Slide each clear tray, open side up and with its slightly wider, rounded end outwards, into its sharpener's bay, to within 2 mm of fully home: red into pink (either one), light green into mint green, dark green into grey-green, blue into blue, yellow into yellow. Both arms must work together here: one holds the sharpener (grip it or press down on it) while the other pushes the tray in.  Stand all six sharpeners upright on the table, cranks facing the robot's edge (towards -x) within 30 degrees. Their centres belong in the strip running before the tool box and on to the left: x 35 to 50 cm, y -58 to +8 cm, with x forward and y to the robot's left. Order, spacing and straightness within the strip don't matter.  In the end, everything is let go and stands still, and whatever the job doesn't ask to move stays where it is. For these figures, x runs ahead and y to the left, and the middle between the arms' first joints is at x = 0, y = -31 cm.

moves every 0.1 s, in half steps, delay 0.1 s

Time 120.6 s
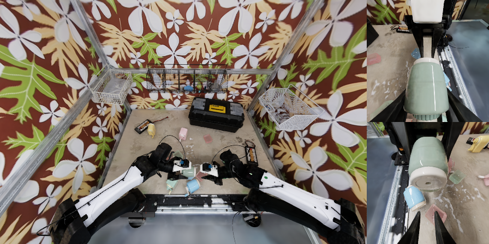C552 R525668289423563505508501600036 L505662291582557494493499400057

R514506533500532496532 L488456525501470488490
R520510552500546496511 L483434537501460482490
R529512576500554496506 L476436554504454478490
R534512591500556496500 L473448564502452476490
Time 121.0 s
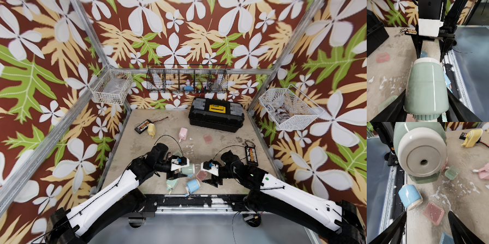C552 R527669292425565514519502598076 L503656294585553505505500400057

R528508582502548496500 L480468555501462480490
R528510582502542496500 L478486557501466482490
R530512584502540496500 L475494564505468482490
R537512597502542498500 L471496574507466482490
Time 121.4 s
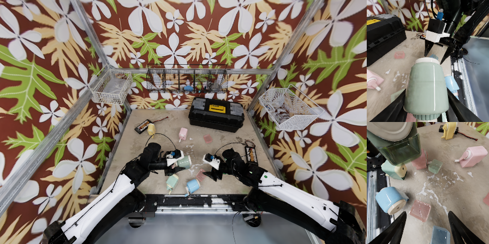C552 R532672302432567529541502591077 L499653302586547521525498403057

R537510599504540498500 L468496578511466485490
R533504599506540498500 L468496584511466485490
R533502601506540498500 L466502588513464489490
R519490577508528501500 L477494565511474491490
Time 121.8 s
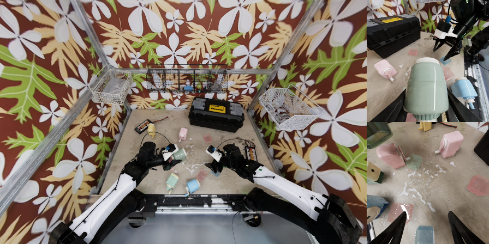C552 R539677315441571539558503581077 L493657313583543537542497409057

R520484584510530503500 L475492564513474493490
R522482590512532503500 L471492574513472493490
R531488604510538501500 L460504587510464495490
R531490602508540501500 L457508591510462495490
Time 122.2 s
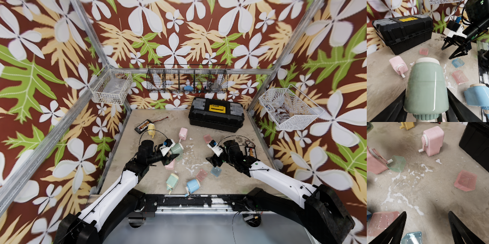C552 R544679325448572546569503572077 L489660323577541548554497416057

R529488598510542501500 L457502591512462495490
R527486594510542499500 L455498593514460495490
R526486584508544499500 L453496595514460495490
R525486578508544499500 L453494597516460495490
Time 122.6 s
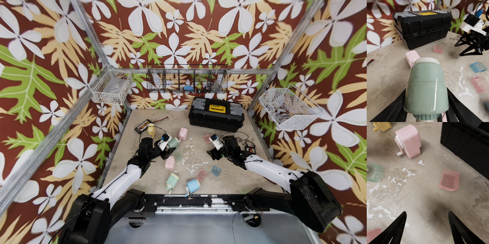C552 R548682337459573555582502558077 L481666336566543562570497428057

R525486570508546499500 L451492597516458495490
R522486558508540499500 L451488601518458495490
R519486549506536498500 L451480605520458495490
R513484543506530500500 L450472609520458495490
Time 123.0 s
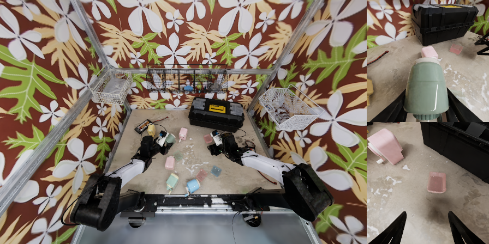C552 R551682342469574560590501545077 L475673346555545571580496440057

R510484535508524501500 L448468611522456496490
R506486526506516498500 L446470608522452498490
R502488522506512498500 L451472597520456497490
R499486520506508498500 L452474591520452497490
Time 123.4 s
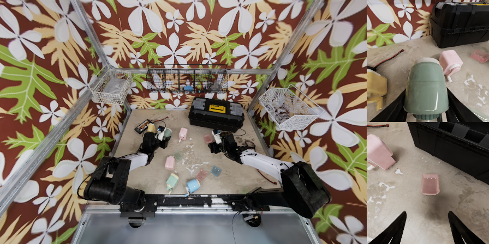C552 R553682345474574563593501537077 L469676359540544580590498457057

R499488518506506498500 L450474589520446497490
R497486518506506498500 L454472581520442497490
R497490516506504500500 L459472569518440497490
R499492512 L470468550518454495490
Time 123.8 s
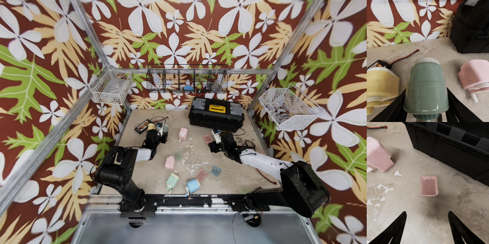C552 R552681347476573564594500535077 L462679370517544588598501481057

R500496506 L475468538516464495490
R500496504 L478486531510476497490
L486506529506484496490
L494518526498488498490
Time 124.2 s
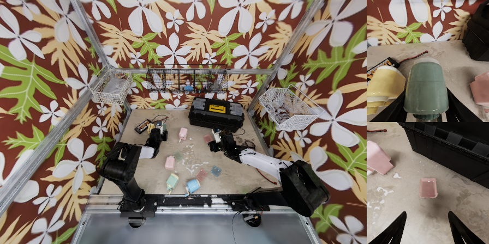C552 R553681347477572565594500534077 L460681373506543590600502493057

L496520524494492498490
L496512522494492498490
L499506520494494498490
L497510516492494497490
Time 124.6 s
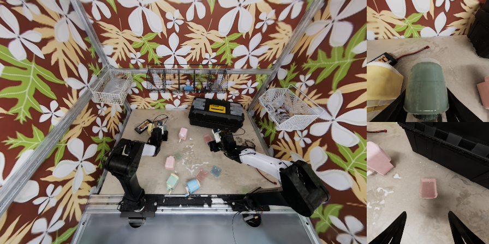C552 R553680347477572566594500534077 L460685375505548588600501494057

L497512514492494497490
L497510512492494497490
L497512512492496499490
L497506512
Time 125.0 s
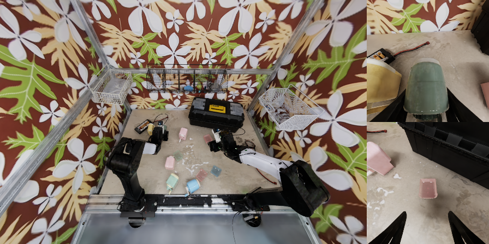C552 R552680347476572566594500534077 L460688375504553584600501495057

L499504512
L499508510
L499508508
L497508508
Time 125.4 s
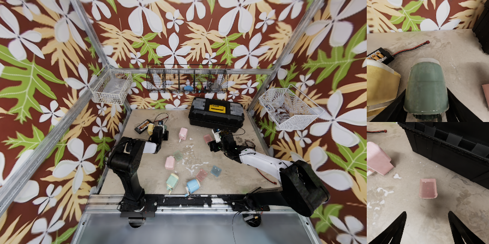C552 R552680347476572566594500534077 L460689376504554584600501495057

L496508506
L498508504
L498508504
L498508504
L496508504
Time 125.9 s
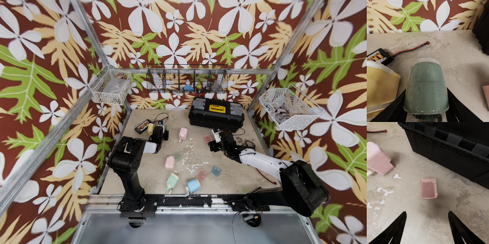C552 R552680347476572566594500534077 L460689377504553584600500495057

L496508500
L498508498
L498508496
L496508496
